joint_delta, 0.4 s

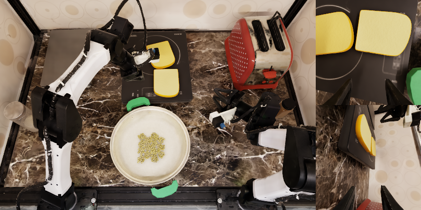R joints -8 94 24 47 -54 -100, 357 -222 107, 66 72 -23, 27 6 96, 42. L joints -25 128 118 -62 19 56, 448 64 127, 14 -40 -91, -98 -16 -8, 54. Camera -6 -8 847, 40 0 -92, 0 -100 -1

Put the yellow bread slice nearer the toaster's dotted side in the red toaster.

R511504537408466414499 L483585638386522546500
